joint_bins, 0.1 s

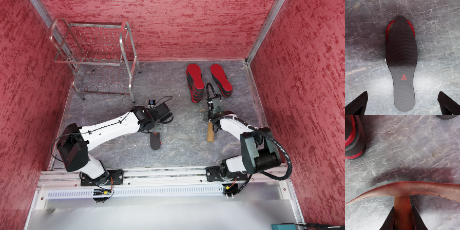R joints 14 81 36 -16 11 24, 311 -269 43, 52 -8 -85, -22 -97 -4, 23. L joints -58 92 71 -56 -17 -53, 222 51 122, 36 -2 -93, -3 -100 0, 94. Camera -148 -24 955, 46 -2 -89, -4 -100 1

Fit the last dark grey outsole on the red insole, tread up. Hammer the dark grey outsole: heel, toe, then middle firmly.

128 128 128 128 128 128 5 128 128 128 128 128 128 255
